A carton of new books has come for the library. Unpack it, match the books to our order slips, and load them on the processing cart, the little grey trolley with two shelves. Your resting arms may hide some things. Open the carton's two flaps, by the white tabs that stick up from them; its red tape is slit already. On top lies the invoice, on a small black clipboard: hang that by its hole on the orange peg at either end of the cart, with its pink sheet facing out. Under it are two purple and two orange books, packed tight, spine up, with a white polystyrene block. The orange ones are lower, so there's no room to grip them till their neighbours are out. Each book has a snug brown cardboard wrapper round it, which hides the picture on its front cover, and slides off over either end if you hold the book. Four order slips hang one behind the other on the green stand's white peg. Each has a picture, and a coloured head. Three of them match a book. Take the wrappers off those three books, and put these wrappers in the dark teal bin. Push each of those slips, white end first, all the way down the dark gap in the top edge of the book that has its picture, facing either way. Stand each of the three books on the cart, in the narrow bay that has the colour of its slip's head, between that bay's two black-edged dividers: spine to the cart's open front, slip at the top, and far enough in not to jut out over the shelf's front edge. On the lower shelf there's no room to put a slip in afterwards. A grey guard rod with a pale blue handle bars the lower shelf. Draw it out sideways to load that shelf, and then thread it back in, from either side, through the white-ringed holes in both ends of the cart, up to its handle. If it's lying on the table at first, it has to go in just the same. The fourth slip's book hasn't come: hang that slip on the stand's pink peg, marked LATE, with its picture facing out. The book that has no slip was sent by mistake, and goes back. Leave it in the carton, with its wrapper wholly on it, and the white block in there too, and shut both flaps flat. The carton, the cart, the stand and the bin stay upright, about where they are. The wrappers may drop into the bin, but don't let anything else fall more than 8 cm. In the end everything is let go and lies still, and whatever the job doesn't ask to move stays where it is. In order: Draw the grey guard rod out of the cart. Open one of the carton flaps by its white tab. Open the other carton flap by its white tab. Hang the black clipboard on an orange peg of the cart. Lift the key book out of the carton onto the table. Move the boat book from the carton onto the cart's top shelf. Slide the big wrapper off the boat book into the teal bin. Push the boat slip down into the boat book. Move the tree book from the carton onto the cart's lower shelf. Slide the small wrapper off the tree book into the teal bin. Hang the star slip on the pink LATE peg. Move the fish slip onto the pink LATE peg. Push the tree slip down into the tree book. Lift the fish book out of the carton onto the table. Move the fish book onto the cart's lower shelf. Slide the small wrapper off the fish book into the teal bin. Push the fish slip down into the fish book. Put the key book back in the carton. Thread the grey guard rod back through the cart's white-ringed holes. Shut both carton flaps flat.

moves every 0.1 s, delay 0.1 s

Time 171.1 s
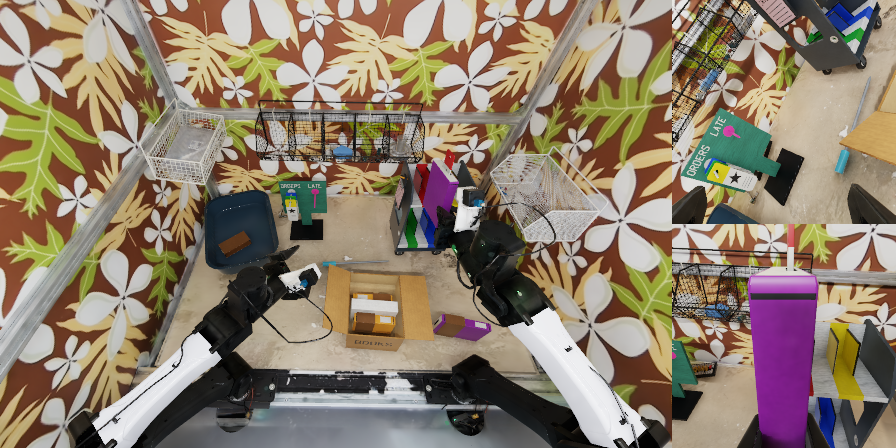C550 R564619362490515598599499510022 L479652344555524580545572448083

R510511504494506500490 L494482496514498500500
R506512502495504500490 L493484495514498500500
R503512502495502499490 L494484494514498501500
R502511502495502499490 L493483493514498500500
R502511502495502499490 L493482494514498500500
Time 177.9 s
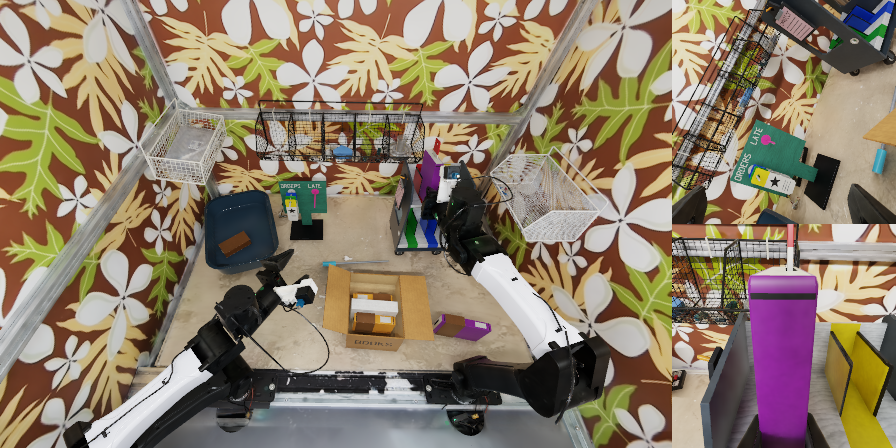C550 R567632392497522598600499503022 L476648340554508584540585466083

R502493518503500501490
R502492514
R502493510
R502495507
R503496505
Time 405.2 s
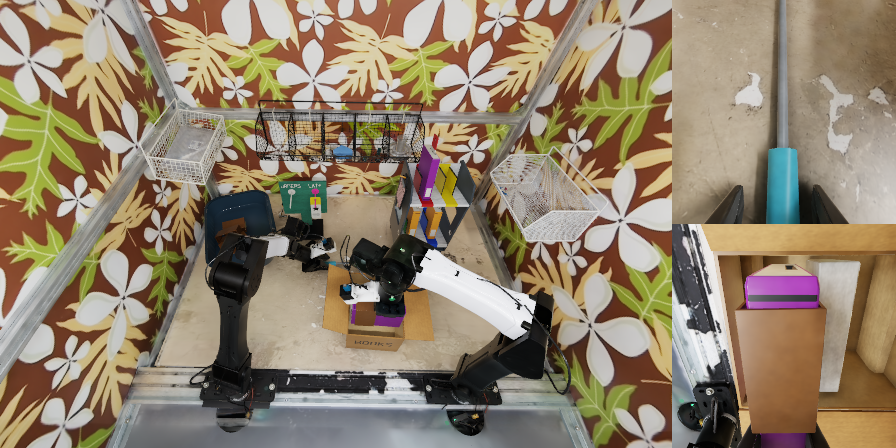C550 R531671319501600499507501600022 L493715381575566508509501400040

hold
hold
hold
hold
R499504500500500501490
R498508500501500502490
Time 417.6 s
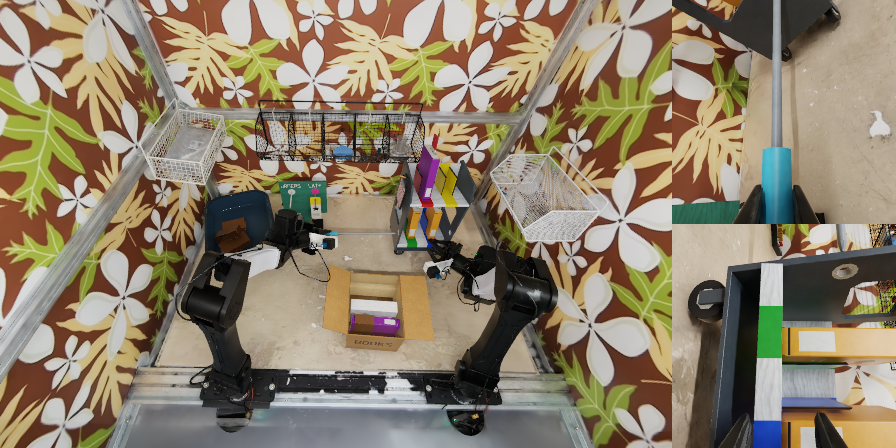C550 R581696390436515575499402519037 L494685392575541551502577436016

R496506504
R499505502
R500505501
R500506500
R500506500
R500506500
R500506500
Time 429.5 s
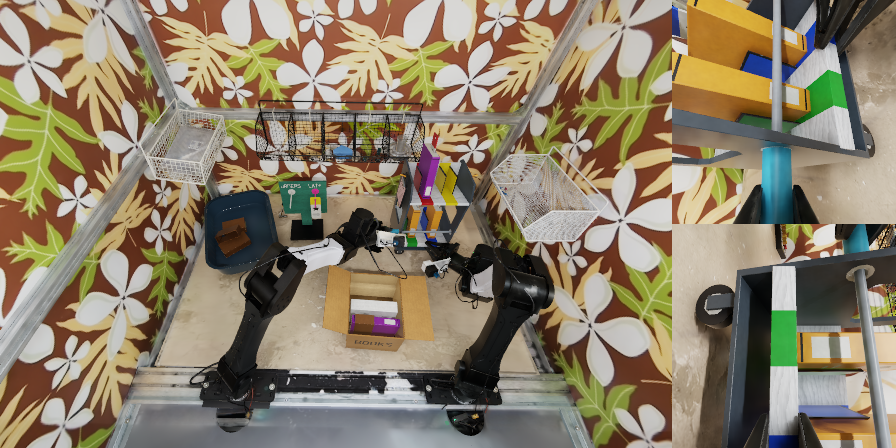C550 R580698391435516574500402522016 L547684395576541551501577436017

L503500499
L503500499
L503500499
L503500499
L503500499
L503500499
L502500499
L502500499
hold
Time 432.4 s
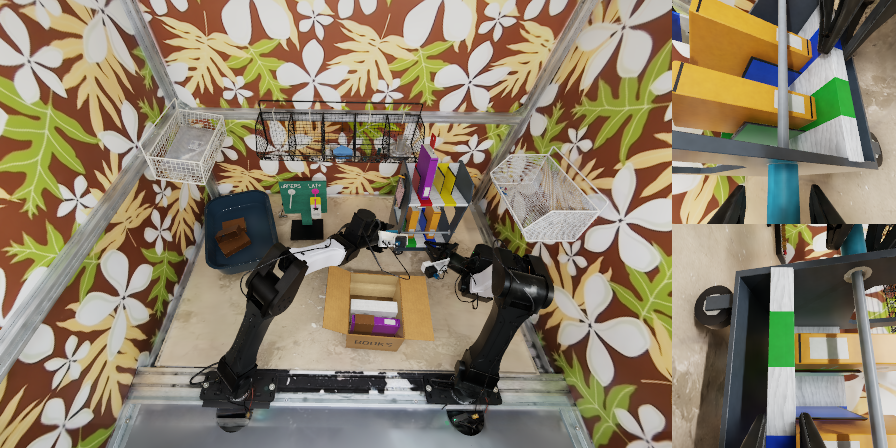C550 R578697391432515572499402519029 L548685394575541552501577436037

R506510503496505500500 L470475477
R508510499496506499500 L477473467498502498492
R507510493497506499500 L487478458496504498492
R506510487497505499500 L496486452493505499495
R506511490497505499500 L499492462493504500500
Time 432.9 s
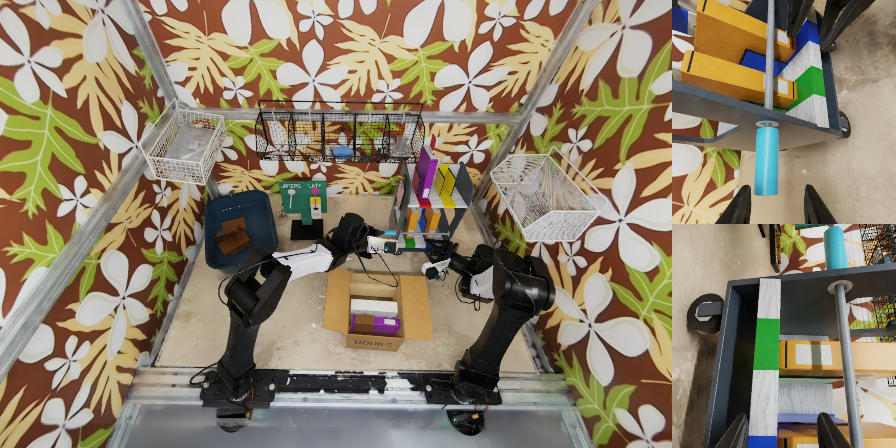C550 R578695389431513571499401517040 L538681385575543550500576435031

R506515485495504500500 L494490461492504500492
R506524480490505501500 L485487461491504500492
R506541471482506504500 L476485455489504500500
R506544479480507504500 L482484465492504499500
R510540481476508505493 L480484466491503499494
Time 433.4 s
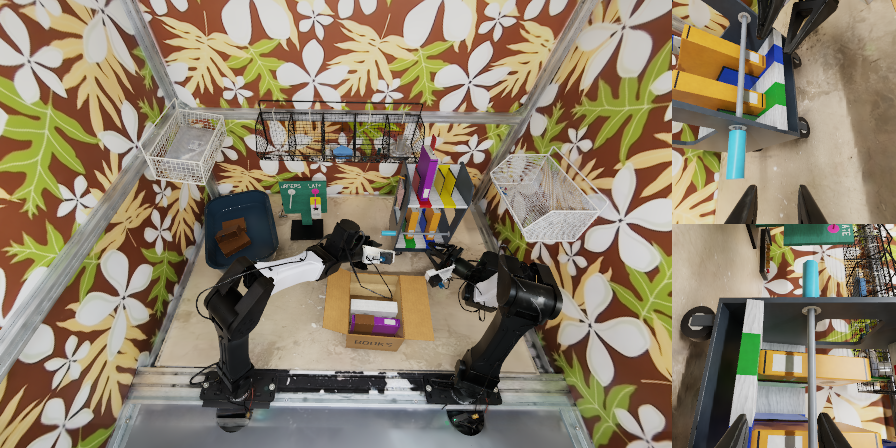C550 R577690381429508570496400508040 L534678372577548542496570429023

R513536482472509505493 L476489466489503501494
R516537477466510506500 L468491461487503502500
R512543480467509507500 L474491470490502501500
R510549477462508508493 L472491471489502500494
R508553473459508509493 L470494469488503501494
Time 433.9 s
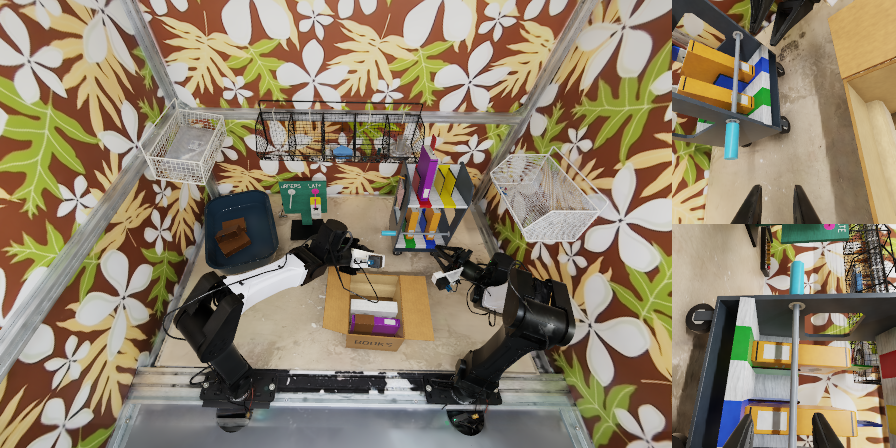C550 R581686376432512572496401513033 L526672362579550535493564424017

R510547469457509509500 L463495464485503502500
R507545474463508508500 L472495469488503501500
R504545474461508508493 L472495468488503500495
R502546473459508508493 L470500465486503501495
R504542471458508507500 L463501462484503501500
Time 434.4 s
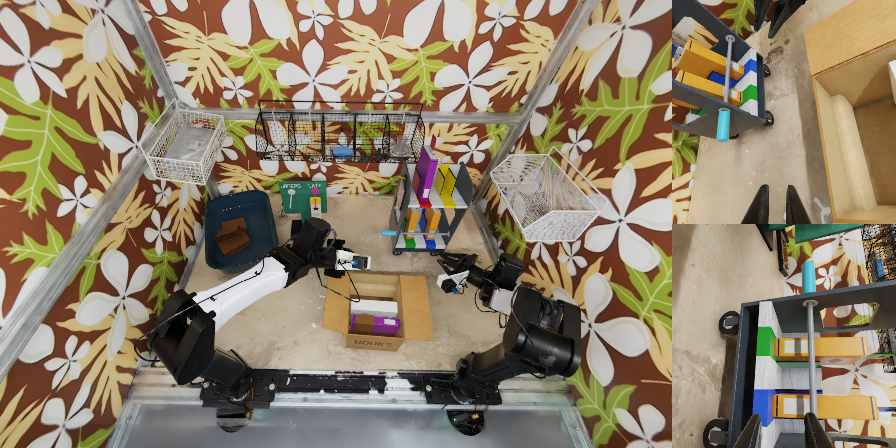C550 R583686371433523571499405530025 L517667355580552529492558419010

R504540475463508505500 L472499468487503501500
R502544473462508505493 L472500466486504500500
R499546470460507506493 L470505463484504500500
R498542469459507505500 L463506459482504500500
R499539473464507504500 L473504465486504500500
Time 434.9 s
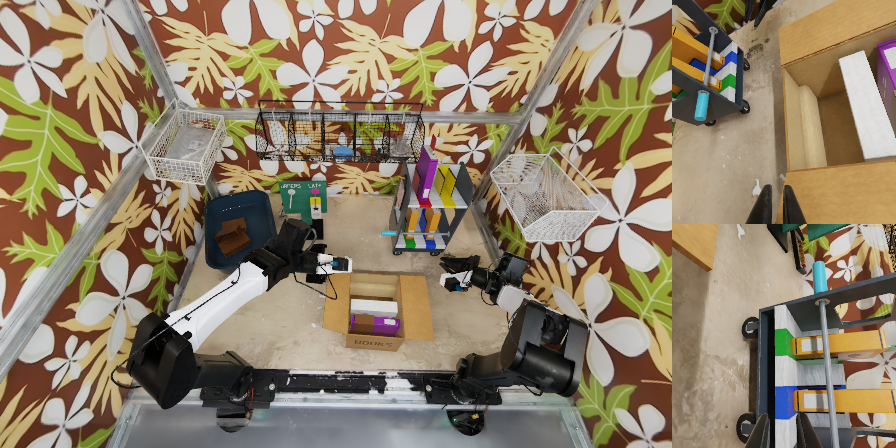C550 R584686366435535567503412548015 L503666346580556520492544411006

R497540471463506504494 L475507463485504499494
R495541468461506504494 L473513460482504498494
R495539468460505504500 L469516459481503498500
R492537465459504504500 L471520457480503497500
R489537463458503504500 L476525455479503496500
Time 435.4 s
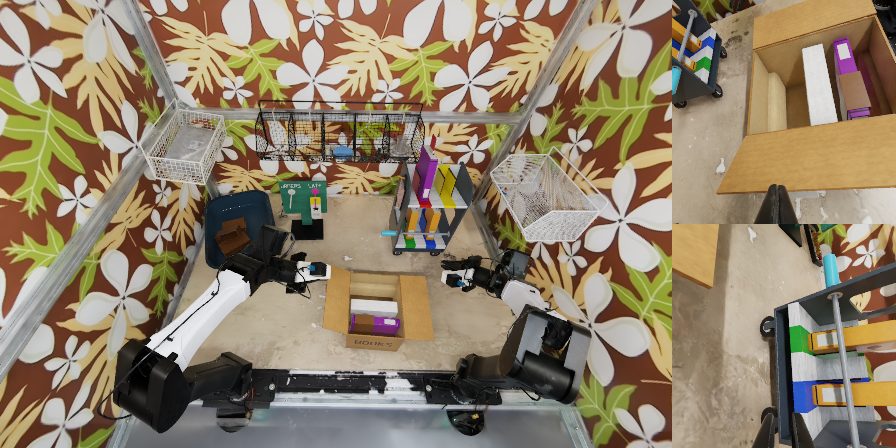C550 R584686364436545563506422562010 L491668338581557512493530405000

R488537462459503504500 L481526459480503496500
R488537460458503503490 L486529461481502496500
R488537458457503504490 L490530462482502495500
R488536457457502504500 L492533463482501495500
R491535460461502503500 L495522471486501496500
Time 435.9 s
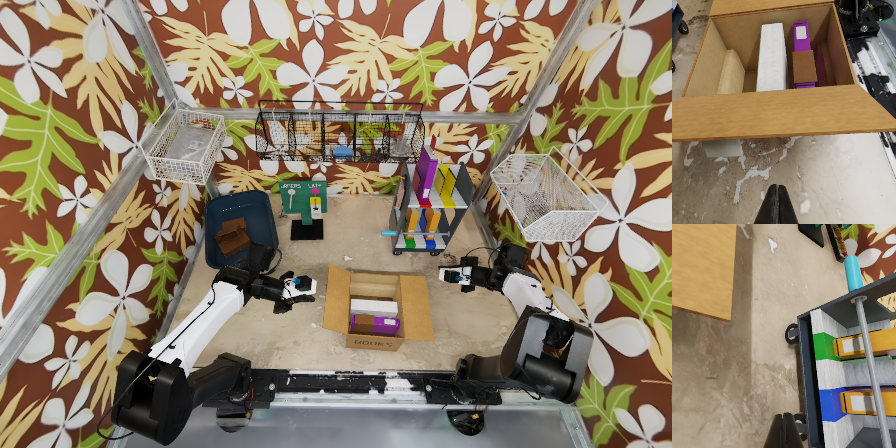C550 R581687360436555554507435575000 L484680327583556501495509401000

R489537455457502504500 L499509481492502496500
R486538450452501504500 L501499488496502497500
R487537452455501504500 L501498489497502497500
R488535450455500504500 L500499489496501498500
R489534449456500504500 L500499489496501498500
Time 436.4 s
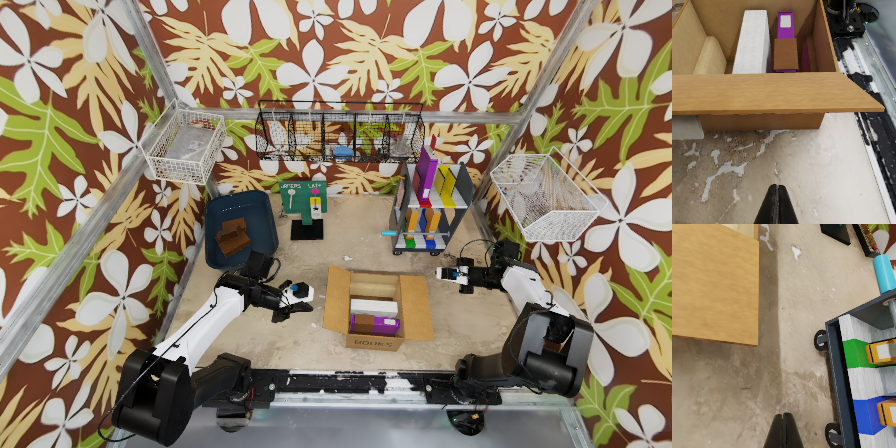C550 R579689356434562542508450586000 L483684324584555497495503400000

R489532450456499504500 L500500490496501498500
R490529453460499503500 L500501492497501499500
R491527453462499502500 L499501496
R492526453463499502500 L499500498
R492525453462499502500
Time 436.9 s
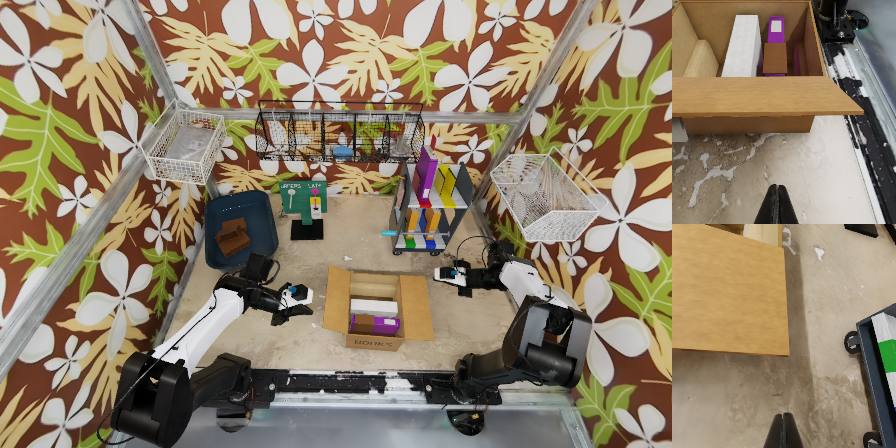C550 R577691352432566532509464593000 L483684321585553494493500400000

R492525453462498503500
R491524452462498503500
R492522454464498502500
R493520456467498501500
R494518459469498501500
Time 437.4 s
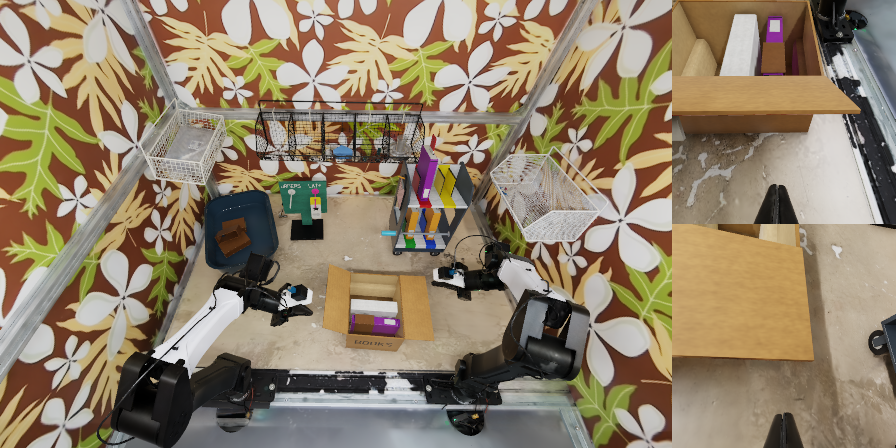C550 R575693349431568524508475596000 L483684321585553494493499400000

R495518460470498501500
R495518461471498501500
R495518461471498501500
R495516462473499501500
R495510466477499502500
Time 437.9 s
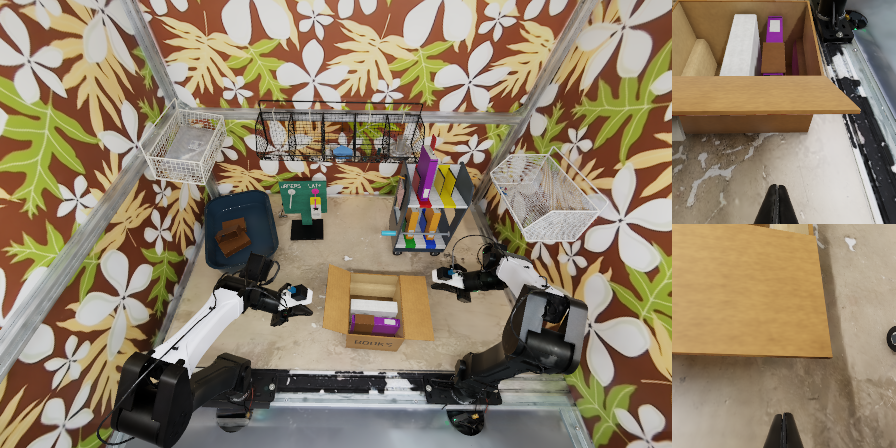C550 R575696347431570518508483598000 L483684321585553494493499400000

R494504470482499502500
R494500474485500503500
R494498479488500503500
R494497483490500503500
R495497487493500503500
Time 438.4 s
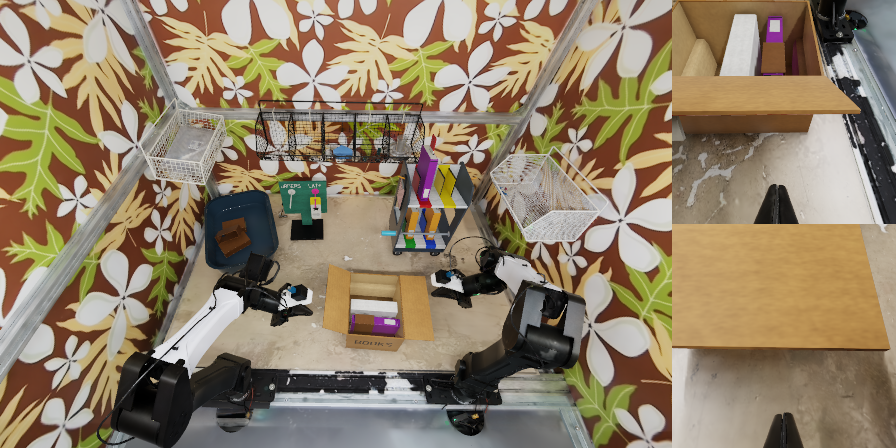C550 R575698342432572509507494600000 L483684321585553494493499400000

R496498490495500503500
R497499494497500502500
R498499497
hold
hold
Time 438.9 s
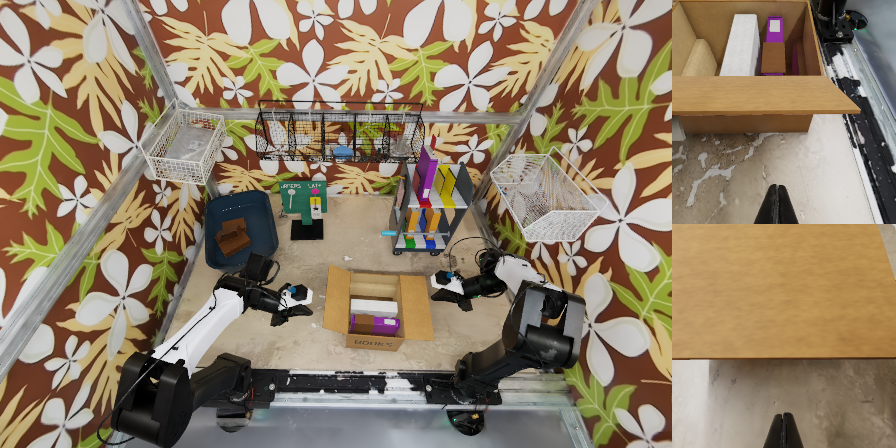C550 R574698339430571504507501600000 L483684321585553494493499400000

hold
hold
R493501503 L505500502
R486501505502501501500 L509499503501499500500
R480501507 L513499503
R480499509504503500500 L514501502
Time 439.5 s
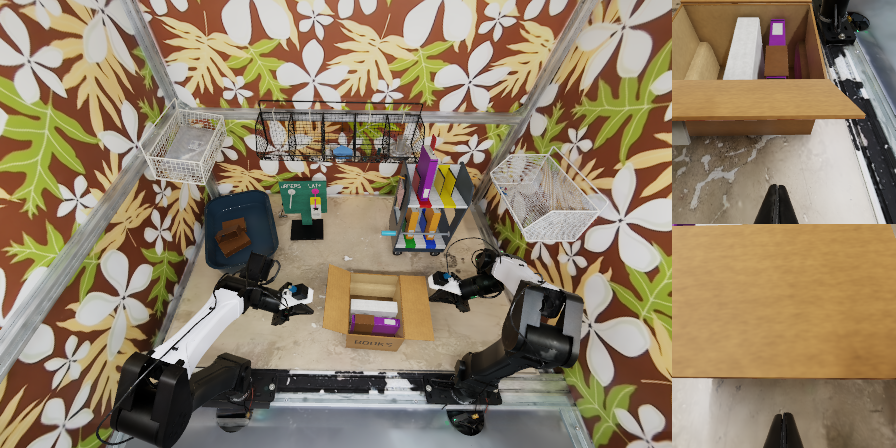C550 R571699338429571501506504600000 L484683321585552495493500400000

R481492511505504499500 L513504501
R480488511505504499500 L512506501499497502500
R487482510504503499500 L512507501499497502500
R494479508503503499500 L513508501499497503500
R500476508503503499500 L514505501498496504500
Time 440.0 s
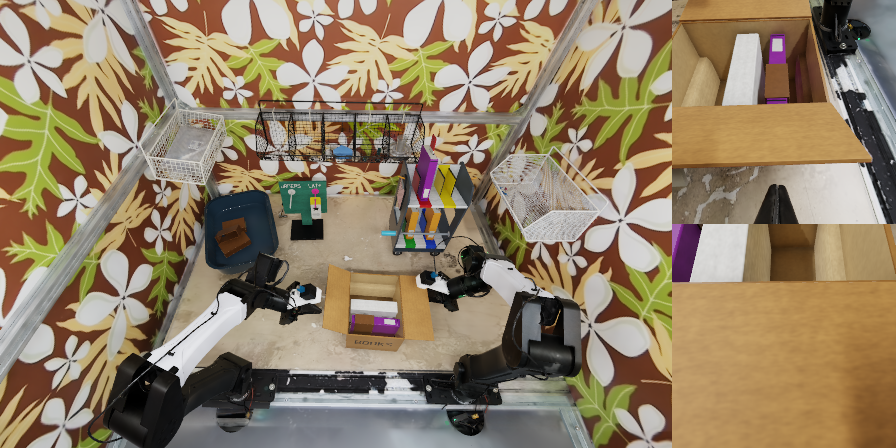C550 R564697338430572501506504600000 L490681321586551495493502400000

R500471507504502498500 L516503500498496505500
R499469506504501497500 L516495501498496508500
R498468504503501496500 L517486503499495510500
R495466504502501495500 L521478506501495512500
R492465504502502494500 L523481505501495514500
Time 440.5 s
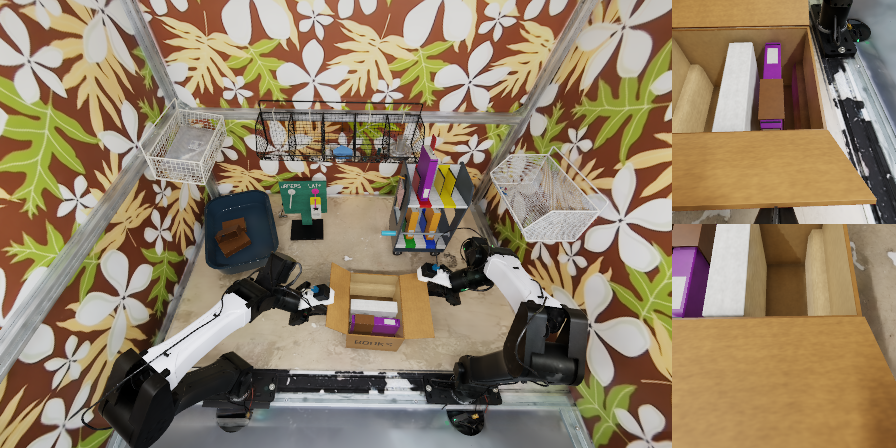C550 R563690339431573503507503600000 L496679319583556494492501400000

R486466505503502493500 L523492504499495516500
R483467506503503492500 L522499504498494516500
R479471507503503492500 L521504504499494516500
R477475509503504492500 L521506504500494515500
R475481510503505492500 L521509505500494514500
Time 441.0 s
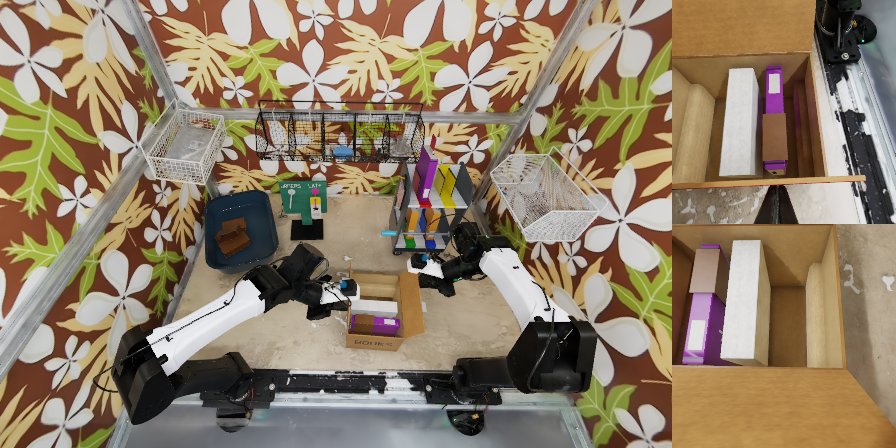C550 R555678340437577501505502600000 L508671319573568495491502400000

R475485511505505493500 L521511505500494514500
R476489514506506494500 L520515505501495514500
R478492517508506495500 L520517505502495514500
R479494519508505495500 L519521505502496514500
R480497521509504496500 L519524505502496514500
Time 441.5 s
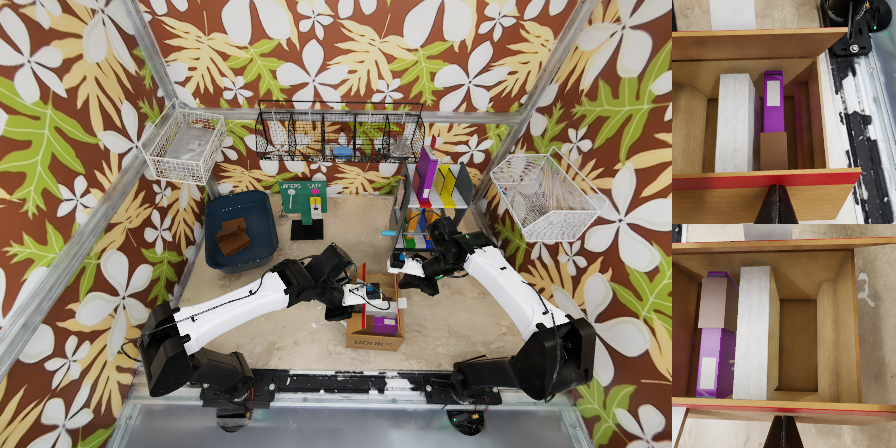C550 R544677338444583498505506600000 L517674319563578495492501400000

R481500521509504496500 L516527505502496514500
R482503521508504497500 L513530504502496514500
R483506521508504497500 L508526503502496512500
R485508520508504497500 L504523503502497509500
R489506519508503498500 L502515503502497506500
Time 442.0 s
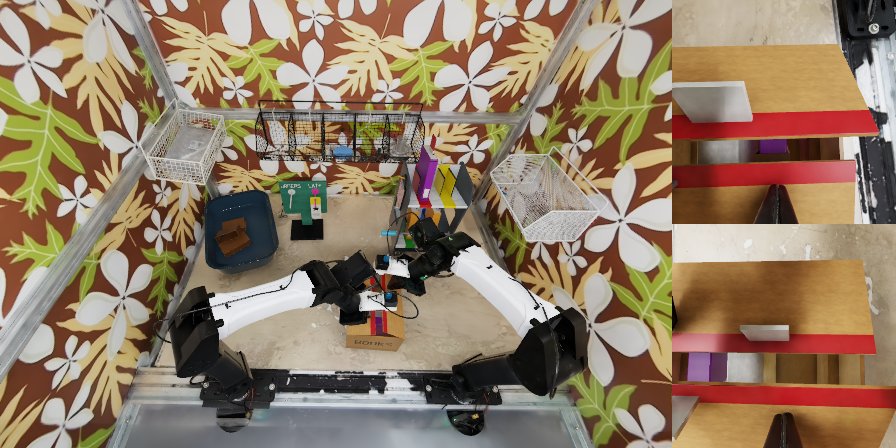C550 R538680339449586499506505600000 L522682319551586496492500400000

R491506517508503498500 L501510503502498504500
R493507517507503499500 L501509503502498504500
R493508515507502499500 L502509502501498504500
R493507515507502499500 L502509502501498503500
R494506514507502499500 L502508502501498503500
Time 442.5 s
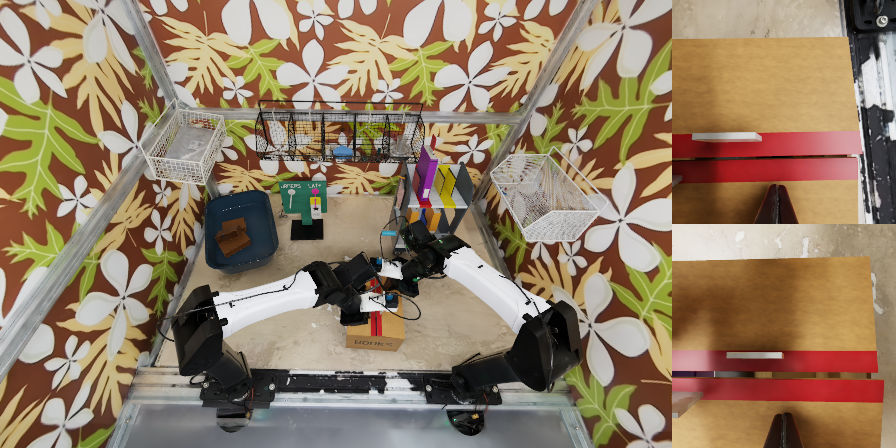C550 R536684339452588499507505600000 L522684319549587497493500400000

R494505514506502499500 L501506501501499502500
R495506513506502500500 L501504501
R496504513506501500500 L501504501
R496504513506501500500 L501503501
R497504512505501499500 L500504501
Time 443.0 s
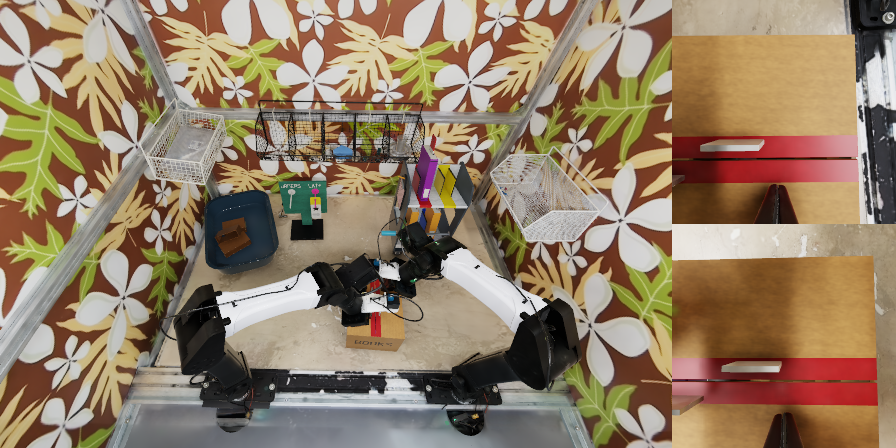C550 R535685340453588500507504600000 L523685319548588498494501400000

R498504512505501499500 L500503501
R498504511505501499500 L499503500
R498504511505501499500 L499503500
R498504511505501499500 L498503499
R500504509503501499500 L498503499
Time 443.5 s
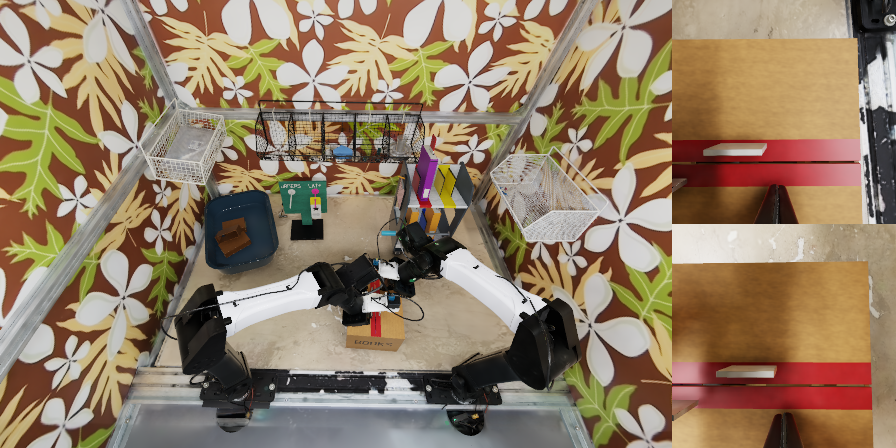C550 R534685341453588502507502600000 L523685319548588499494502400000

R501504506 L498503499
R502504503 L498503499
R502504502 L498503499
R503504501 L498503499
R503504501 L498503499
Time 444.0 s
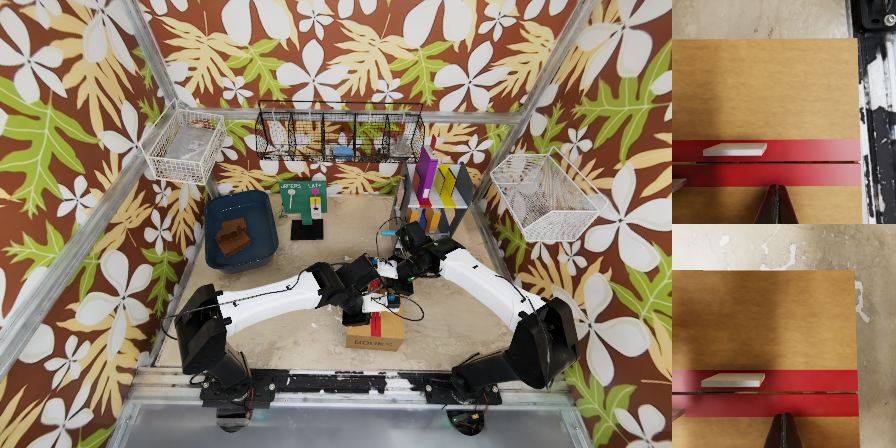C550 R533685343452587504507499600000 L523685319548588499494502400000

R503504500 L498503499
R503504500 L498503499
R503504500 L498503499
R503504500 L498503499
R503504500 L498503499
R503504500 L498503499
R510490496498500498514 L490489498499500502514
R518476493497500497509 L482475497498500503509
R532463493498500498528 L467463498499500503528
R541451492499499500520 L457450500501500501521
R548445492501498502540 L451439504503500496540
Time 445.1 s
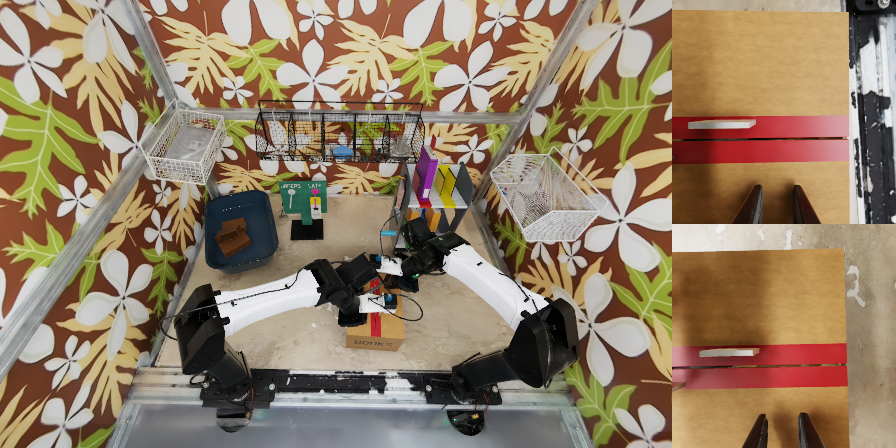C550 R539682344456590504510501600023 L517684318542591495495497400023

R549442487502497503530 L451431504505501492530
R531454483502495504517 L467444501504503492517
R513468480501494505500 L483461495502504493500
R498479479500493506500 L496475492501505494500
R495481484500495506500 L500479493501504494500
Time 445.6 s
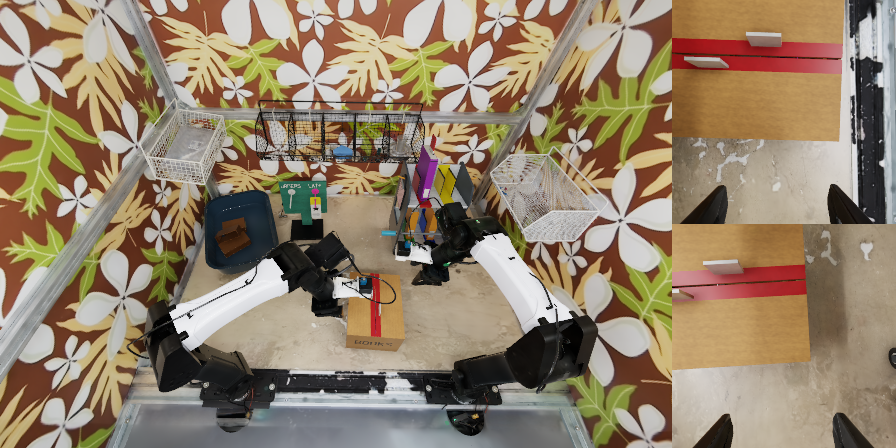C550 R555671345459591506512499599058 L503671322542591499498500400059

R495481487501496506500 L503478495501503493500
R495480489502497506500 L504478496502503492500
R495482492502498506500 L504479497502502492500
R496486495502499504500 L503483498502501494500
R498493498 L502489500501501496500
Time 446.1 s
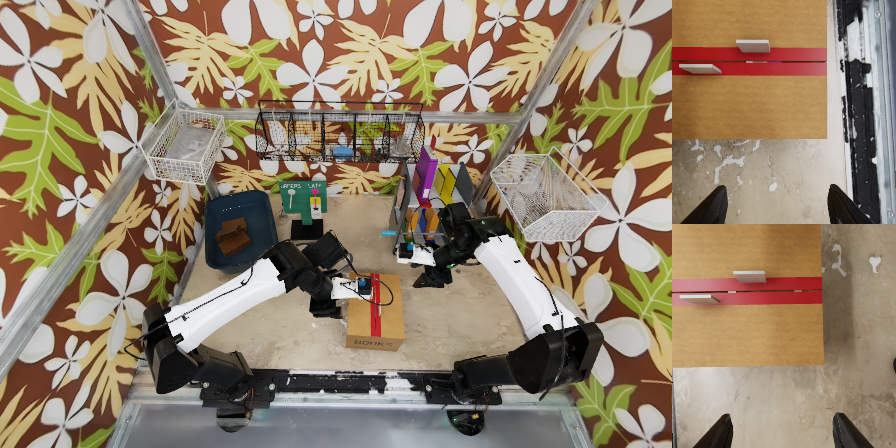C550 R554667342455589505508499600058 L503668320545589498495500400059

L501496501
hold
R500502502 L499502501
R500502502 L499502501
R500502502 L499502501
R501502502 L499502501
R501502502 L500502501
R501502502 L500502500
R500502502 L500502500
R500502502 L500502500
R500502502 L500502500
R501501502 L500502500
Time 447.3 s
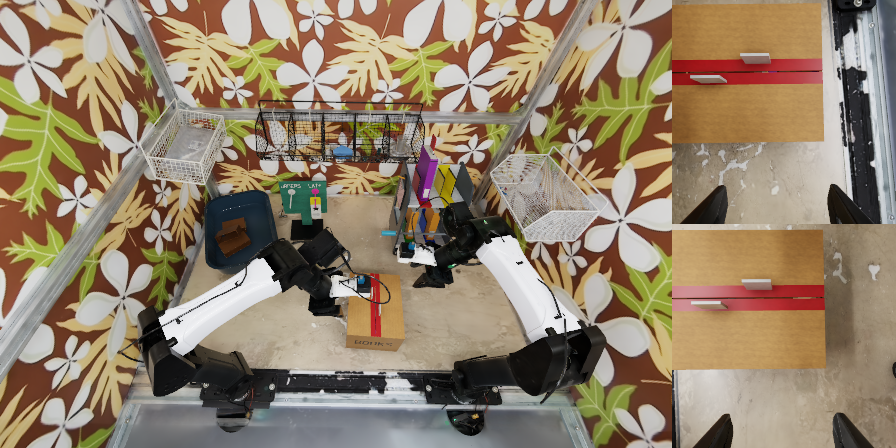C550 R553666341453588504508499600058 L503665320547588498494501400059

L500502500
L500502500
L500502500
L507503514504501496490
L515504527508502491490
L519505534510503488493
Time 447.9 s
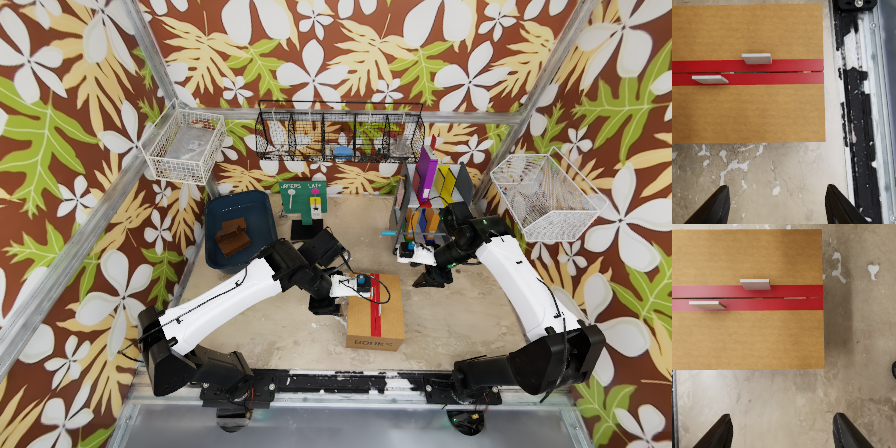C550 R553666341454588505508499600058 L504666321548588499494502400053

L523506539512505486488
L526504542513506484488
L528503545515507483494
L523500533512506486500
L523499533513506486489
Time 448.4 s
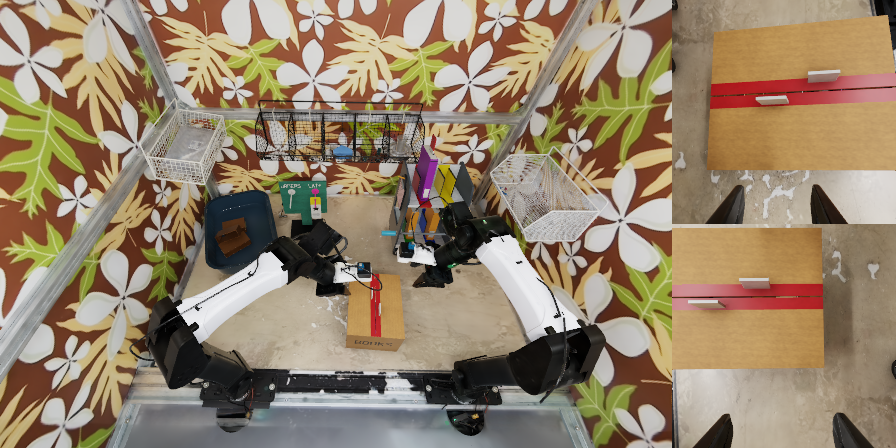C550 R553666341454589505508499600058 L509670336559580508493514401039

L523498535514506485489
L524501543516505484493
L524504546517505485488
L525502547519506485488
L524498542518506485494
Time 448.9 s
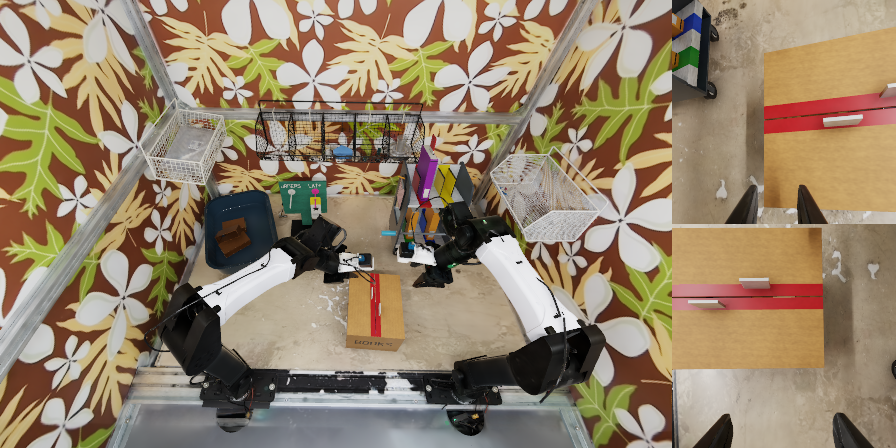C550 R553666341454589505508499600058 L516674350569570515492529404020

L524497542519506485491
L524497543520506485491
L522497540519505487500
L521499541519505488500
L521498541520504488500
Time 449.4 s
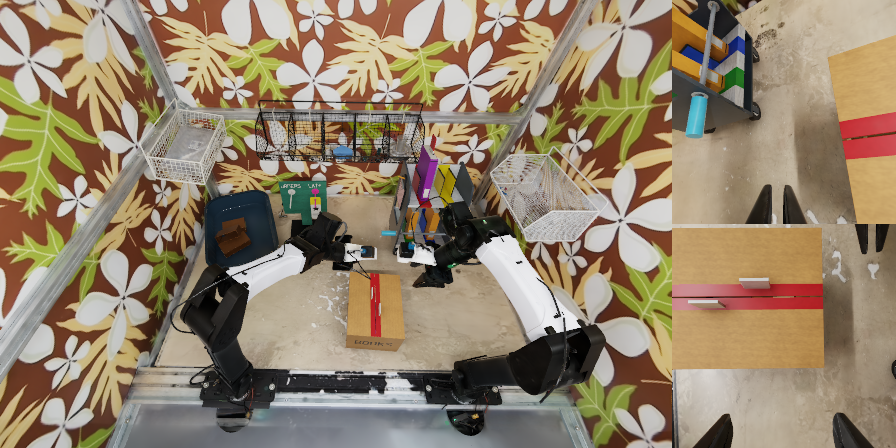C550 R553666341454589505508499600058 L522678364578559523493544411007

L519496539519504488500
L520494541520504488494
L520489541521504488494
L520486540521503489500
L515484529517503491500
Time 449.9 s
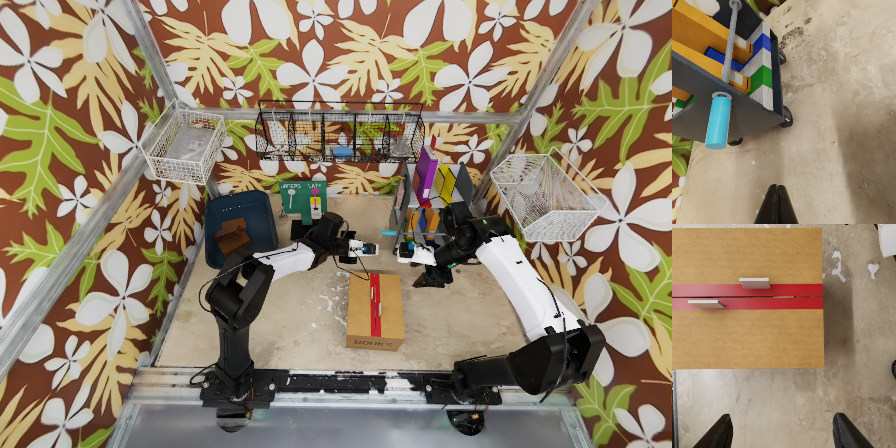C550 R553666341454589505508499600058 L527685377583548528494558419000

L513484525516502492500
L512484523514502492500
L511487523513502493500
L509491520511502494500
L507491517510501495500
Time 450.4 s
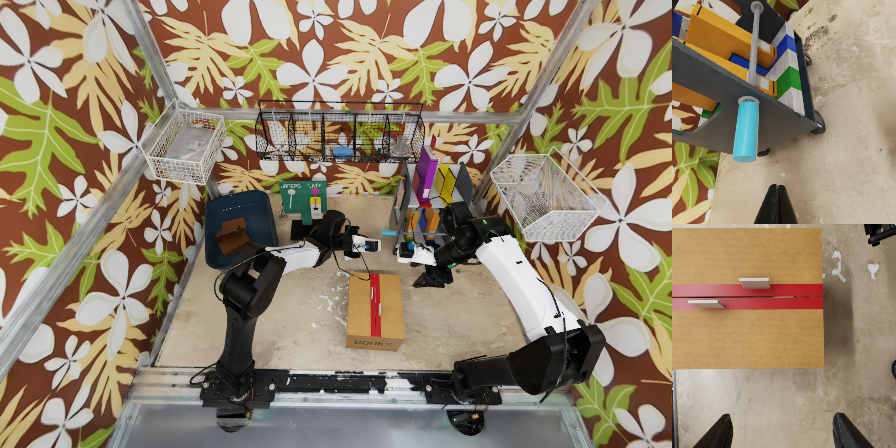C550 R553666341454589505508499600058 L532686386586538533497569428000

L507490515509501495500
L507489515509501495500
L507490515509501495500
L506491515509501496500
L505491512507501496500
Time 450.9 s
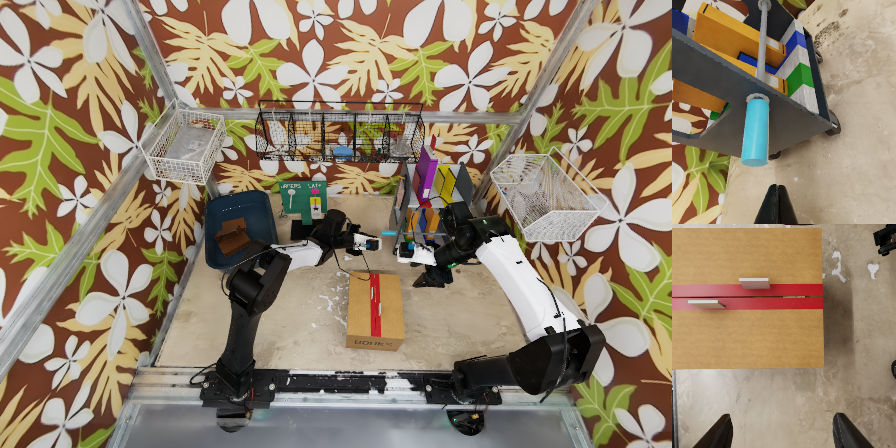C550 R553666341454589505508499600058 L534686390587535534498573432000

L504490510506501496500
L503489508505501497500
L502490507505501497500
L502491506505501497500
L502492505504500497500
